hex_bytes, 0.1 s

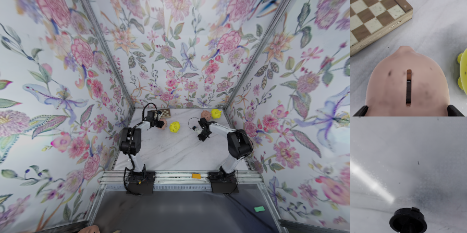R 248 836 438, -3 100 7, 69 -3 73, 0. L -147 786 590, 35 73 58, 88 -5 -48, 75. Camera 885, 0 76 65, 100 0 0

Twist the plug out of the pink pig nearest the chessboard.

7FD7FD827800800800FFF8008008007FE7F77FEA2A
